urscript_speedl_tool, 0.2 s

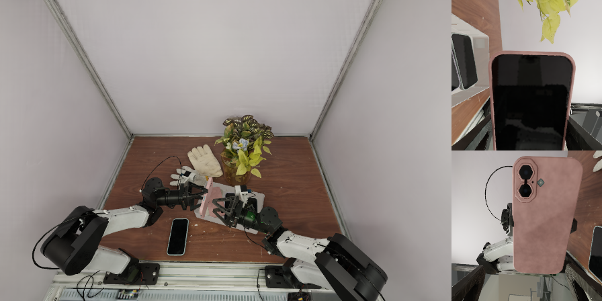R -48 662 297, -94 -8 33, -7 100 5, 88. L -96 678 349, 100 3 5, 3 -100 1, 74. Camera 880, -2 76 65, 100 2 0

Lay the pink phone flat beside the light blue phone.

speedl(in_tool([-0.003, 0.043, -0.033, -0.60, -0.14, -0.22]), a=5) # right
rq_move(18) # right
speedl(in_tool([0.003, -0.028, -0.089, 0.62, 0.10, 0.07]), a=5) # left
rq_move(164) # left
